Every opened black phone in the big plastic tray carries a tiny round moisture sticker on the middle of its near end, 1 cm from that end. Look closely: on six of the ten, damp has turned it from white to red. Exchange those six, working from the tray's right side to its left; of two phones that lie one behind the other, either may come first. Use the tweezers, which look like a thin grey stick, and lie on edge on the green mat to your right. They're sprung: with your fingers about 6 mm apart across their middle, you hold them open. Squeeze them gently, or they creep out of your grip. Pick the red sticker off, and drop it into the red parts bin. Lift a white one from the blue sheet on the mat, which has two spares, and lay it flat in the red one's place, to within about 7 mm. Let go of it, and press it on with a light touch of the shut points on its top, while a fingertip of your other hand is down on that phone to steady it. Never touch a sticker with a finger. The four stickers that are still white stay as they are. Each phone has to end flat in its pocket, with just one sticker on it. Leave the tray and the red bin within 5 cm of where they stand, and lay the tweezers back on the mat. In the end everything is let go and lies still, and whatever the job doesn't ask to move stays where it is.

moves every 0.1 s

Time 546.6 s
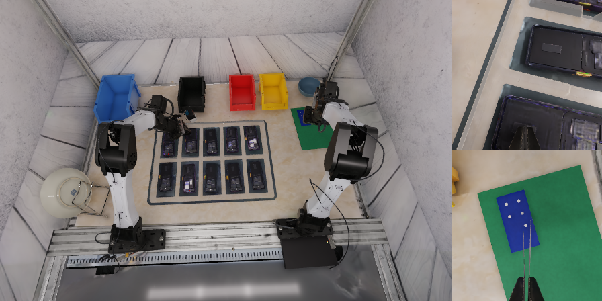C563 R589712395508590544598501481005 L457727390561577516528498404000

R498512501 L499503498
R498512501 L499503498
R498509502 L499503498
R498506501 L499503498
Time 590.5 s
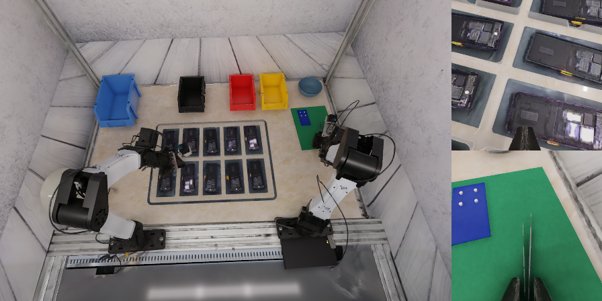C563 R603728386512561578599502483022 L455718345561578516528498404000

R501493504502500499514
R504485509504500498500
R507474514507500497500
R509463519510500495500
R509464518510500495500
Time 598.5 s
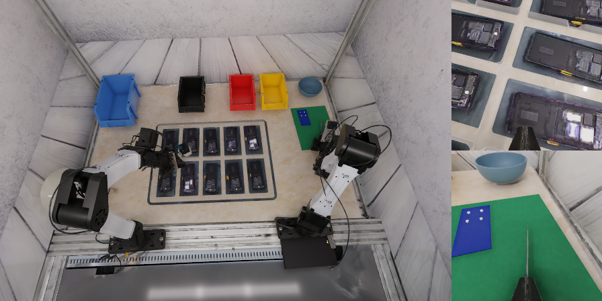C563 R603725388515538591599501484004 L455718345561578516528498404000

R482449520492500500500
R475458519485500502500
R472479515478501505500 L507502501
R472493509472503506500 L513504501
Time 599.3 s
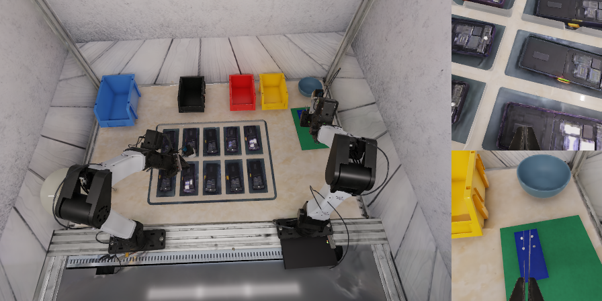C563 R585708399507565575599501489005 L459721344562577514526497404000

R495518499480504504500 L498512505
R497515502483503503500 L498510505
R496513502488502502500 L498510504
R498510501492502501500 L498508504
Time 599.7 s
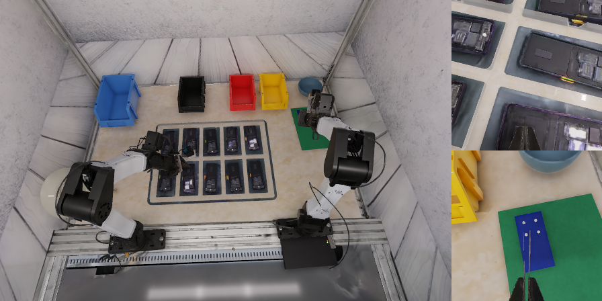C563 R584714398506578563599502488005 L459723345562577515526498404000

R501508504494502501500 L498509503
R501505507496502500500 L498509503
R501498509 L498509503
R501494508 L498509503
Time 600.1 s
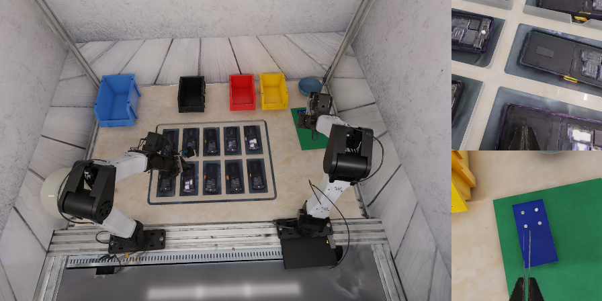C563 R584718397505581558599502487005 L459724345562577515527498404000

R501492508 L497510503
R501491509 L497510502
R501491509503501499500 L497509502
R501491510503501499500 L496508502
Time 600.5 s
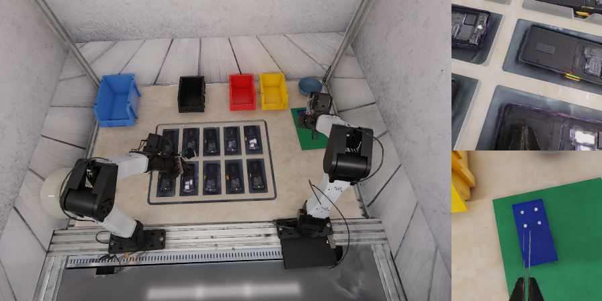C563 R584718398506582558599502487005 L459727345562577515527497404000

R501492509 L496506503
R501495506 L496505503
R500499502 L497504503
L497504502
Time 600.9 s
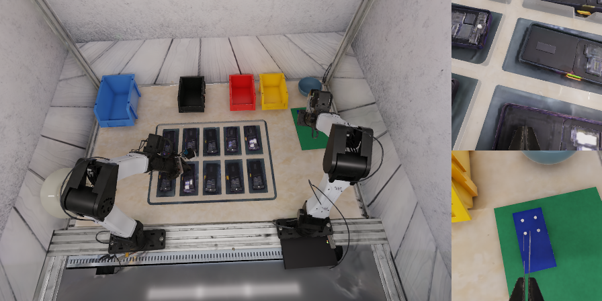C563 R584716399507580559599502486005 L459727345562577515527498404000

L497504502
L497504502
L498503501
L498503501
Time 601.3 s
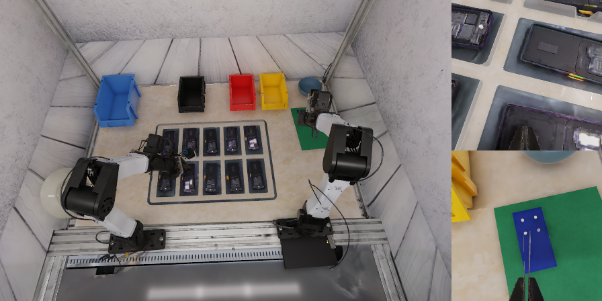C563 R584716399507580559599502486005 L459727345562577516527499404000

L498503500
L498503500
L498503499
L498503499
L498503499
L498503499
L498502499
L498502499
L499502499
L499502499
L499502499
L499502499
R500503498499498499500 L499502499
R499506497498496497500 L499502499
R499509496497496497500 L499502499
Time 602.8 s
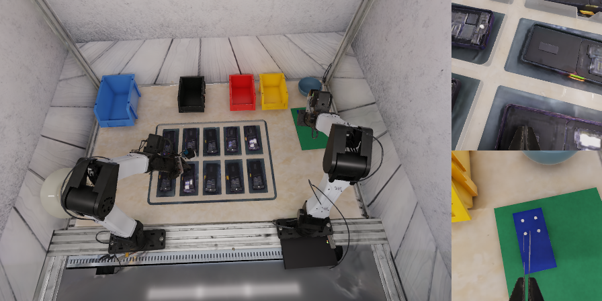C563 R584717399507580559599501487005 L459727345562577516527499404000

R499510495497497498500 L499502499
R499511494497498499500 L499502499
R499509495497498499500 L499502499
R500506497 L499502499
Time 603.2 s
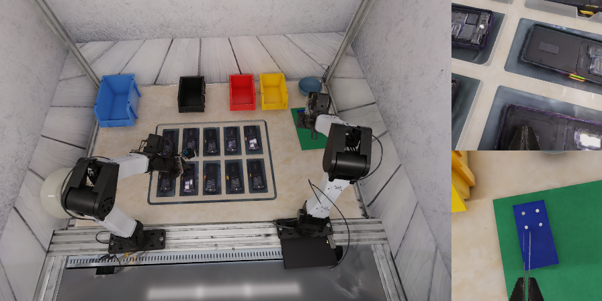C563 R584719398506582557599500489005 L459727345562577516527499404000

R500503499 L499502499
R500502499 L499502499
R500502499 L499502499
R500502499 L499502499
R500502499 L499502499
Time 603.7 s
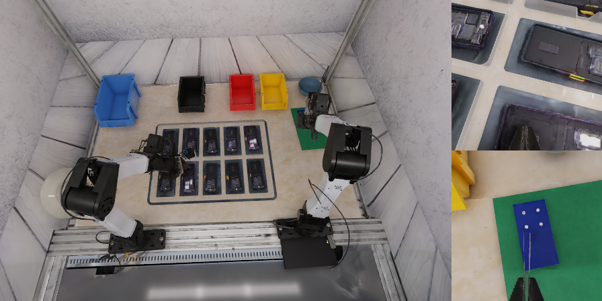C563 R584719398506582557599499490005 L459727345562577516527498404000

L499502499
L499502499
L499502499
L499502499
L499502499
L499502499
L499502499
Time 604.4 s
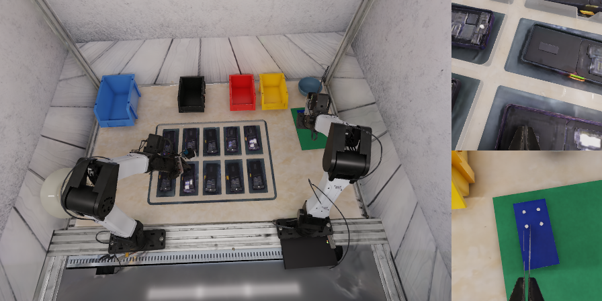C563 R584720398506582557599499490005 L459727345562577516527498404000

R500500500500500500495 L499502499
R500500500500500500495 L499502499
R500500500500500500504 L499502499
L499502499
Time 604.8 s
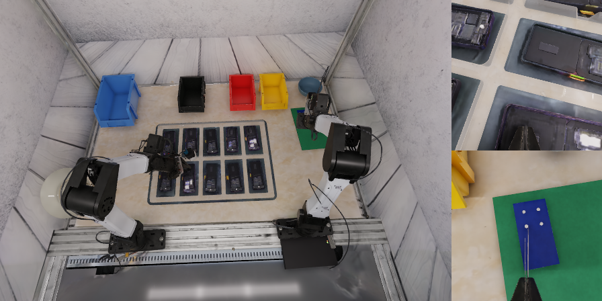C563 R584720398506582557599499490003 L459727345562577516527498404000

L499502499
L499502499
L499502499
L499502499
L499502499
L499502499
L499502499
L499502499
L499502499
L499502499
L499502499
L499502499
L499502499
R501494503502500500500 L499502499
R501489506504500499500 L499502499
R502481510506500499500 L499502499
R503472514508500499500 L499502499
R503462518511500498500 L499502499
R504452521514500498500 L499502499
R496443512512500498500 L499502499
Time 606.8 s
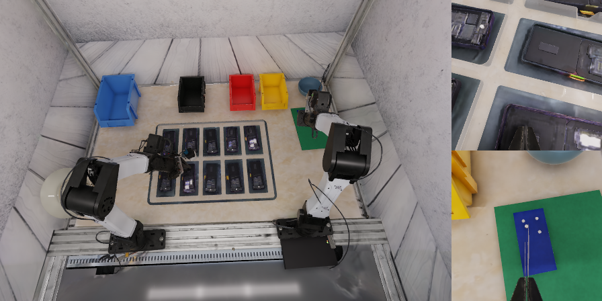C563 R584716400507580559599499490003 L459727345562577516527498404000

R487435503511500498500 L499502499
R476441491509496498500 L499502499
R470453482506494499500 L499502499
R469470474503492500500 L499502499
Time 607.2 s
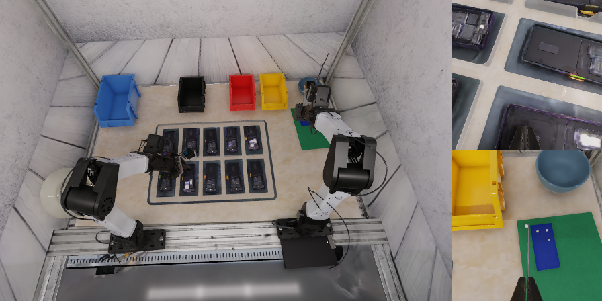C563 R577702398504575566600498496003 L459727345562577516527498404000

R468487467500490500500 L499502499
R467493465499489500500 L499502499
R465491467500487500500 L499502499
R475488479502491501500 L499502499
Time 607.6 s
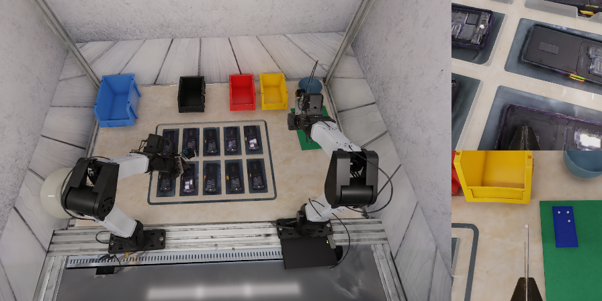C563 R567702388498577563600497507003 L459727345562577516527498404000

R475487480503490501500 L499502499
R472489477503489501500 L499502499
R465491471502486501500 L499502499
R473489479502489502500 L499502499
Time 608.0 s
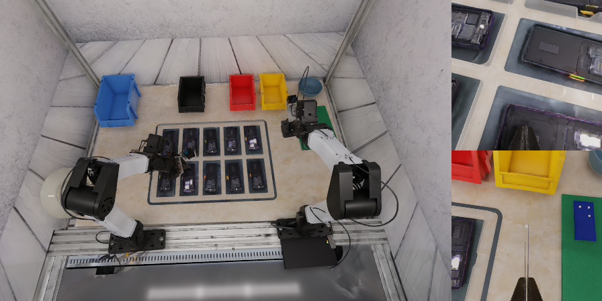C563 R558701380491578562598497518003 L459727345562577516527498404000

R474489480502490502500 L499502499
R472492478502489501500 L499502499
R464494470501487501500 L499502499
R461492469501485501500 L499502499
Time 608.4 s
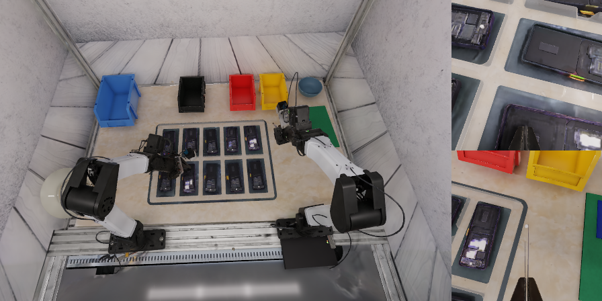C563 R549701373484578560595497530003 L459727345562577516527498404000

R463491470501486502500 L499502499
R463492470501486502500 L499502499
R476494478501491502500 L499502499
R475495478501491502500 L499502499
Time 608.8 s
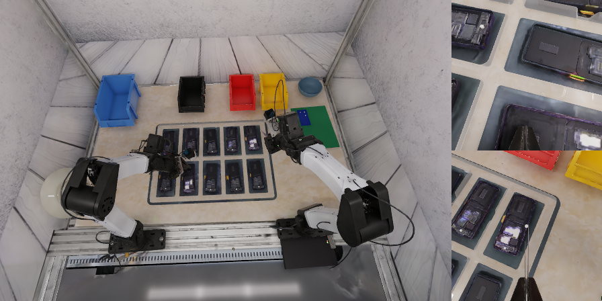C563 R538700364476578557590497543003 L459727345562577516527498404000

R473495477501490502500 L499502499
R465495472500488502500 L499502499
R476493480501492502500 L499502499
R478493481501493502500 L499502499
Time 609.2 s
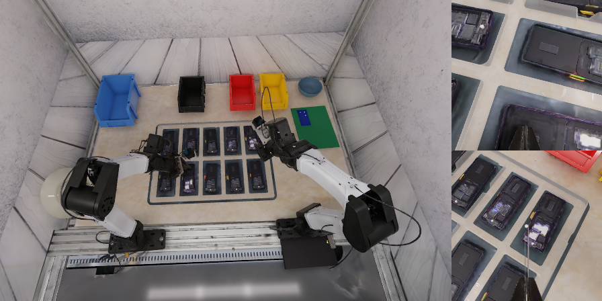C563 R529701357468579553584497555003 L459727345562577516527498404000

R476495479501493502500 L499502499
R468495473500490502500 L499502499
R477494480500493502500 L499502499
R479494482500494502500 L499502499
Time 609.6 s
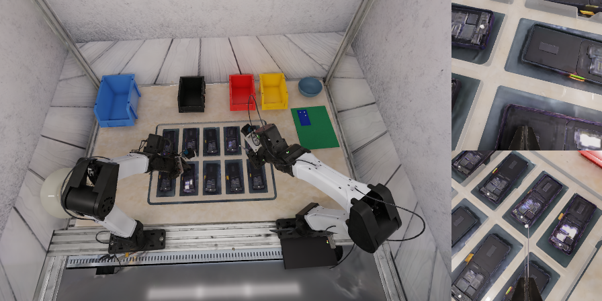C563 R519701349462580547576498565003 L459727345562577516527498404000

R476493481501493502500 L499502499
R467493476501490502500 L499502499
R476492484501494503500 L499502499
R477492486501495503500 L499502499
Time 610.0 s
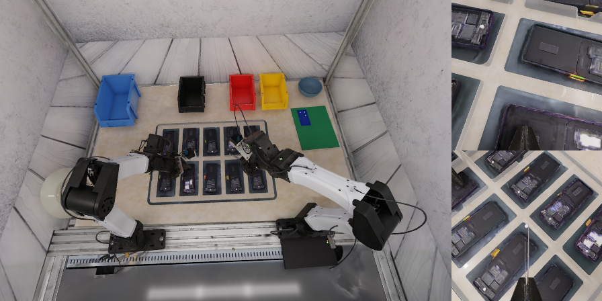C563 R511701341457580541568499573003 L459727345562577516527498404000

R474492486501494502500 L499502499
R465492481501491502500 L499502499
R473490488501494503500 L499502499
R473487491501495504500 L499502499
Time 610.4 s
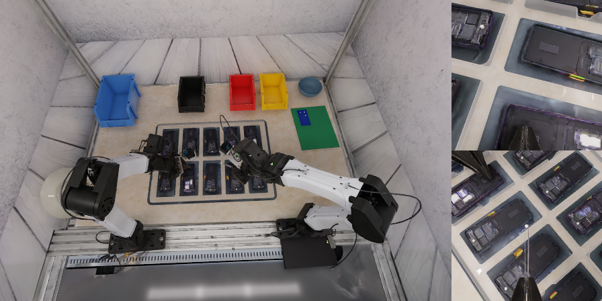C563 R503703334454582535559499580003 L459727345562577516527498404000

R469487490502494504500 L499502499
R460487484501491504500 L499502499
R469487489502493504500 L499502499
R469486491502494505500 L499502499
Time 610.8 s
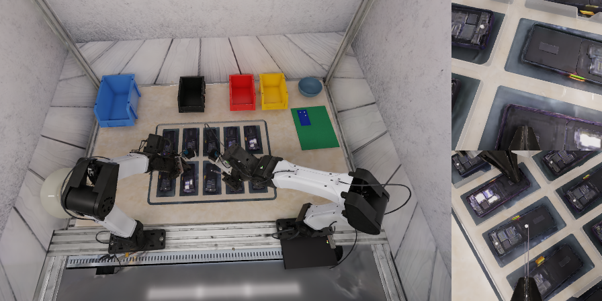C563 R494704328452583529551500586003 L459727345562577516527498404000

R466486490502493506500 L499502499
R457487484501490506500 L499502499
R454491483501489506500 L499502499
R454495484501489506500 L499502499
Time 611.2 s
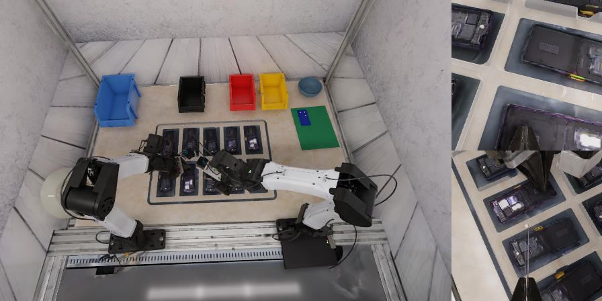C563 R484705322450583523541500591003 L459727345562577516527498404000

R456497485500489507500 L499502499
R467494491500493507500 L499502499
R474496494501495507500 L499502499
R478498497502497507500 L499502499
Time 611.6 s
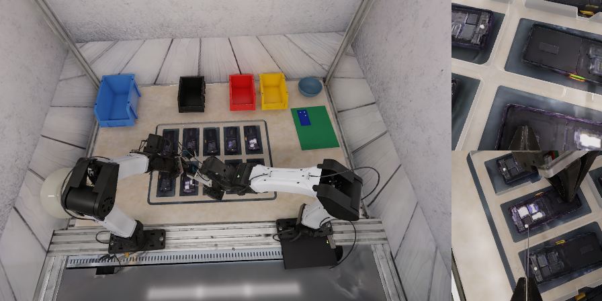C563 R477709318448584518534501594003 L459727345562577516527498404000

R478502497501497507500 L499502499
R481505497501498506500 L499502499
R486501498501499506500 L499502499
R490501499501499505500 L499502499
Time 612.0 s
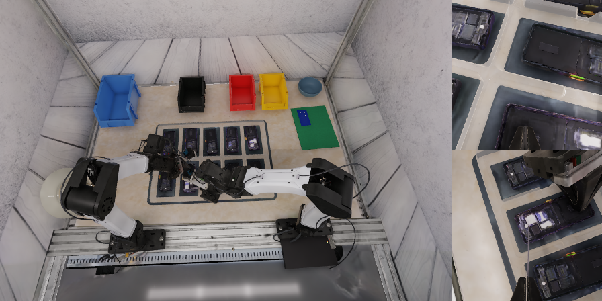C563 R473712317446583517531501595003 L459727345562577516527498404000

R493502500501500505500 L499502499
R494504501500500504500 L499502499
R495505500500500503500 L499502499
R495504500500500504500 L499502499
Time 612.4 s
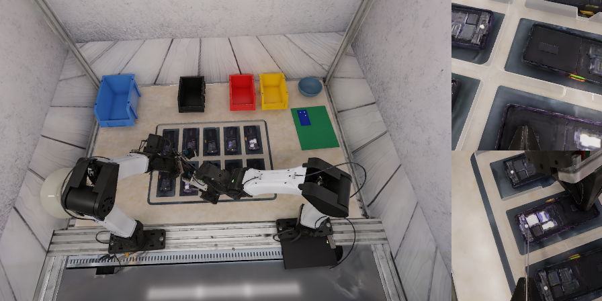C563 R472715317446582517531501595003 L459727345562577516527498404000

R495504500500500504500 L499502499
R495502500500500504500 L499502499
R495499500500500504500 L499502499
R495496500500500504500 L499502499
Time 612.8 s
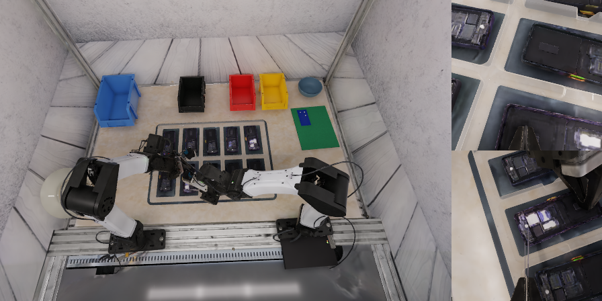C563 R472717317445582517531501595003 L459727345562577516527498404000

R496495500500500504500 L499502499
R496495500500500503500 L499502499
R496495500500500503500 L499502499
R497496500 L499502499
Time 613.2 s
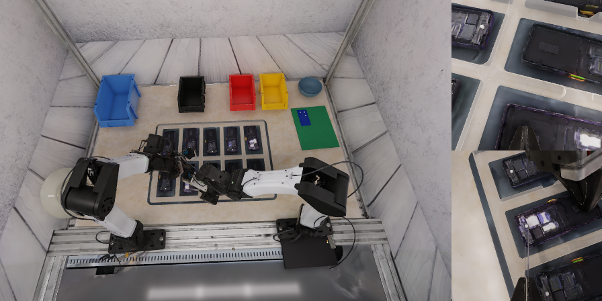C563 R472716317444581518531501595003 L459727345562577516527498404000

R497496499 L499502499
R498497499 L499502499
R499497500 L499502499
R500498500 L499502499
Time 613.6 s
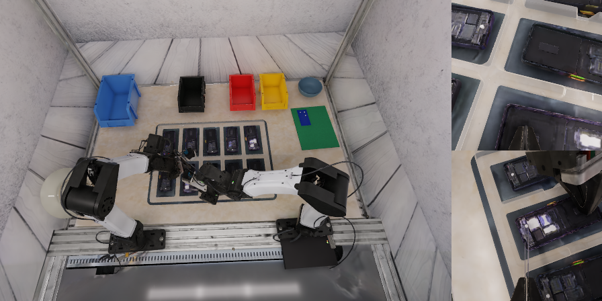C563 R471716317444581517531501595003 L459727345562577516527498404000

R500498500 L499502499
R500498500 L499502499
R500498500 L499502499
R500498500 L499502499
R500498500 L499502499
R500498500 L499502499
L499502499
L499502499
L499502499
L499502499
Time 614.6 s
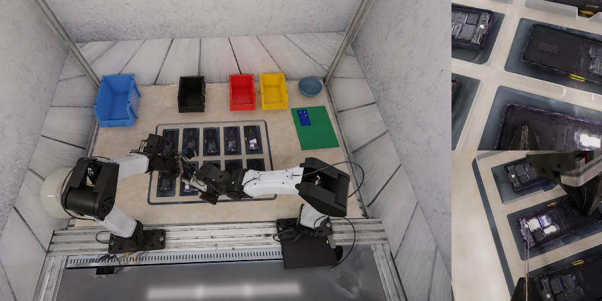C563 R471715317443580517531502595003 L459727345562577516527498404000

L499502499
L499502499
R502503499499501499500 L499502499
R504505499 L499502499
R505508498498501498500 L499502499
R506509498498502497500 L499502499
R505509499498502498500 L499502499
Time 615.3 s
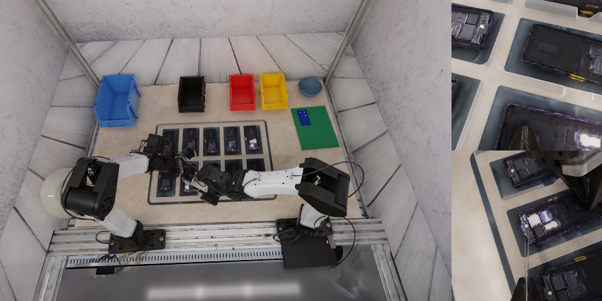C563 R472717316444581517532503595003 L459727345562577516527498404000

R505508499498501498500 L499502499
R504507499 L499502499
R502505500 L499502499
R501504501 L499502499
R501504500 L499502499
R501504500 L499502499
R501504501 L499502499
R501504501 L499502499
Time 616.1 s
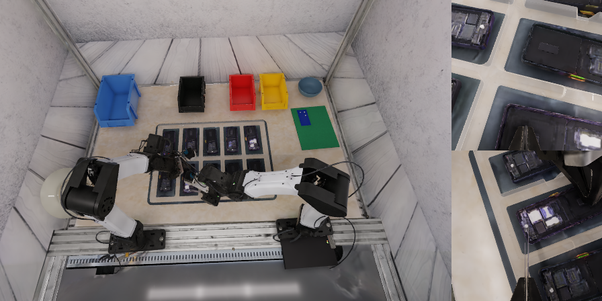C563 R473718316445582516533503594003 L459727345562577516527498404000

R501503501 L499502499
R501503500 L499502499
R501503500 L499502499
R501503500 L499502499
R501503500 L499502499
R501502500 L499502499
L499502499
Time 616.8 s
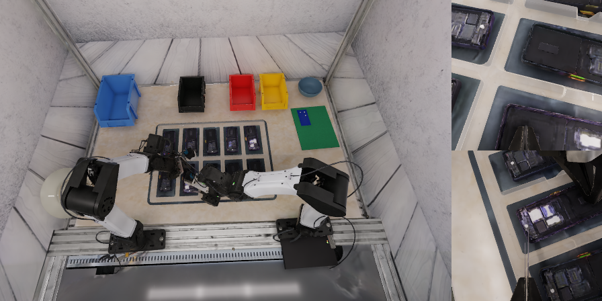C563 R473718315445582516533503594003 L459727345562577516527498404000

L499502499
L499502499
R500500500500500500496 L499502499
L499502499
R500500500500500500505 L499502499
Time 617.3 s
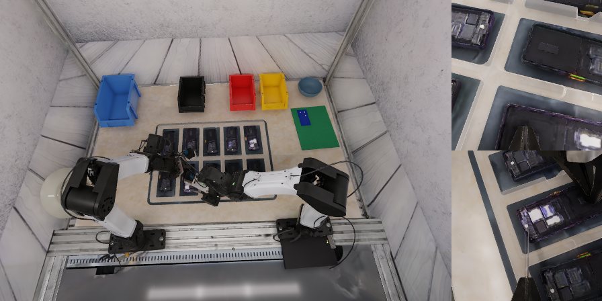C563 R473718315445582516533503594003 L459727345562577516527498404000

R500500500500500500506 L499502499
R497493501501500502505 L499502499
R495486502501500504500 L499502499
R495486502501500504500 L499502499
R495486502501500504500 L499502499
R495486501501500504500 L499502499
R495486501501500504500 L499502499
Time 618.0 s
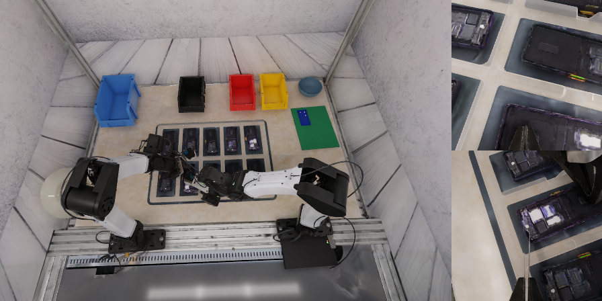C563 R473718315445582516532504595005 L459727345562577516527498404000

R495487502501500504500 L499502499
R495489502501500503500 L499502499
R496493501 L499502499
R498497501 L499502499
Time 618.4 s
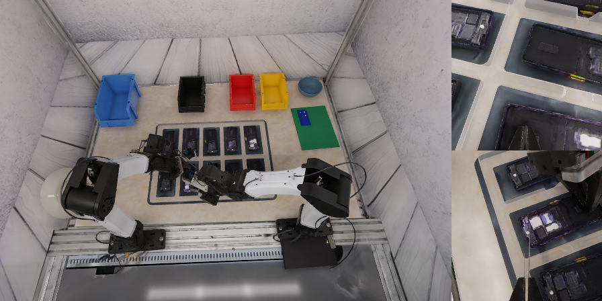C563 R472715316442580516532504595005 L459727345562577516527498404000

L499502499
L499502499
L499502499
L499502499
L499502499
R500500500500500500495 L499502499
R500500500500500500495 L499502499
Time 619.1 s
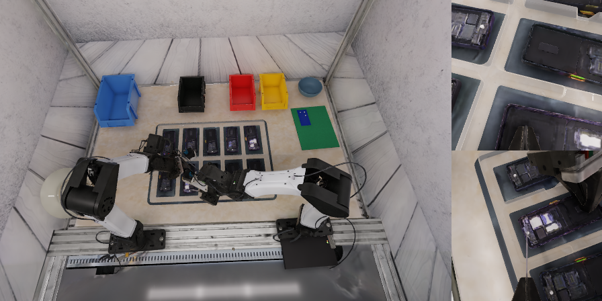C563 R472715316442580516532504595002 L459727345562577516527498404000

R500500500500500500505 L499502499
R500500500500500500505 L499502499
R502503499499501499500 L499502499
R503506499498502499500 L499502499
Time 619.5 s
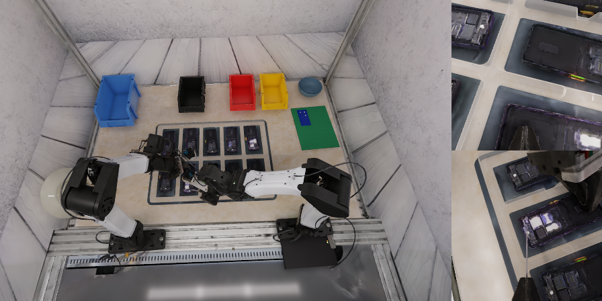C563 R472715316443580516533504594002 L459727345562577516527498404000

R504508499497502498500 L499502499
R505511498497503498500 L499502499
R506513498497503497500 L499502499
R507514498497503497500 L499502499
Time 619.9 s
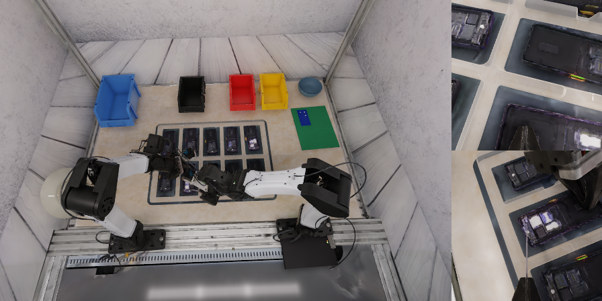C563 R472715316443580516535506594002 L459727345562577516527498404000

R507514498497502496500 L499502499
R507514498498501496500 L498502499
R507514498498501496500 L499502499
R506514498498500496500 L499502499
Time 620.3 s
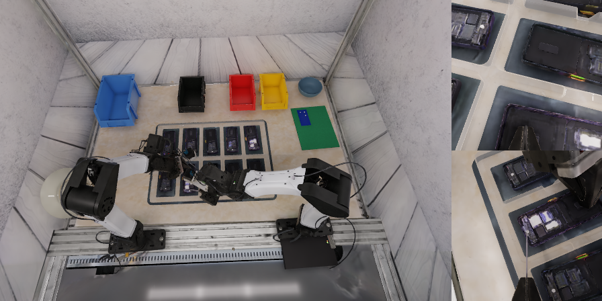C563 R472715316443581516536507593002 L459727345562577516527498404000

R506514498499500496500 L499502499
R506514498499500496500 L499502499
R506513498499500497500 L499502499
R505512498499500497500 L499502499
R503508499 L499502499
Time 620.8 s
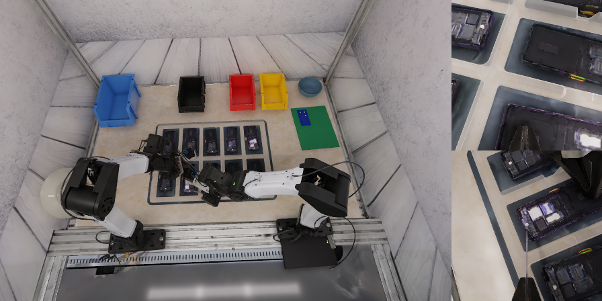C563 R474718315445582515536507593002 L459727345562577516527498404000

R500503500 L499502499
L499502499
L499502499
L499502499
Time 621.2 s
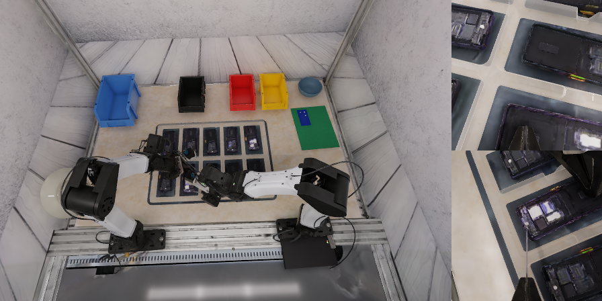C563 R474719315445582515536507593002 L459727345562577516527498404000

L499502499
L499502499
L499502499
R501501500 L499502499
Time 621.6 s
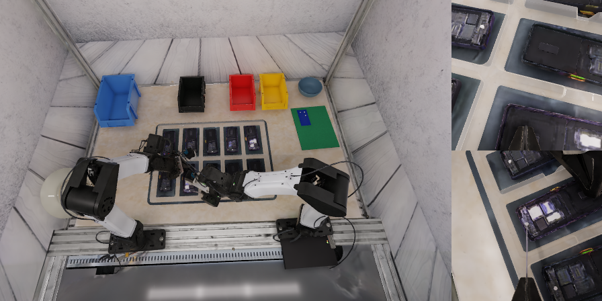C563 R474719315445582515536507593002 L459727345562577516527499404000

L499502499
L499502499
L499502499
L499502499
L499502499
L498502499
L499502499
L499502499
L499502499
L499502499
L499502499
L499502499
L499502499
R497495501501500502500 L501489507504500499500
R494489502501500504500 L504477516510500497500
R491481504502500506500 L505470518512500497500
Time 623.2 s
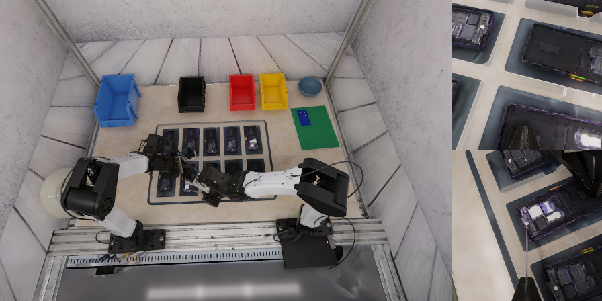C563 R474719315445582515536507593002 L459727346561577517528500404000

R487473505503500508500 L505463519515500496500
R483461512503501508505 L507457518516501494500
R479449519503501507505 L509452516516502492500
R473449530503503506505 L504453521512503493500
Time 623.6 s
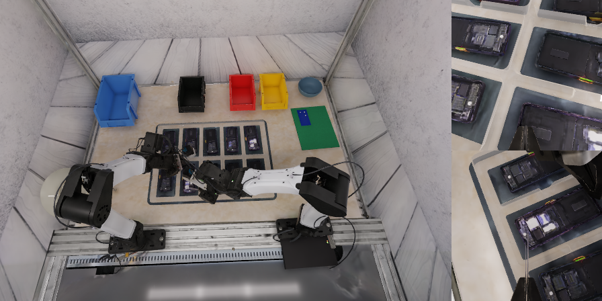C563 R470712318443580517537507593003 L458722349560576525529508405000

R473459536503503504500 L497454525508503494500
R479477533501502500500 L494455527506503494500
R483493532500502496500 L490461529503505494500
R483497531499502496500 L488472527499506495500
